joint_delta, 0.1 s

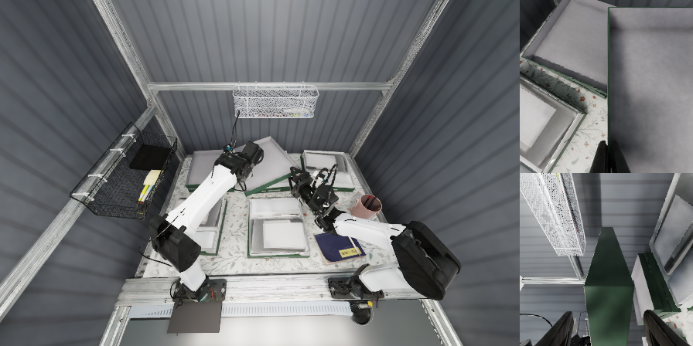R joints 32 87 38 50 6 89, 391 -73 247, 89 45 0, 0 0 -100, 62. L joints -32 101 103 -68 -33 -52, 391 173 252, 57 29 -77, 46 -89 0, 2. Camera -46 68 798, 63 0 -78, -1 -100 -1

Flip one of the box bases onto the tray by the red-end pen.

R496507499510496493501 L500500500500500500498
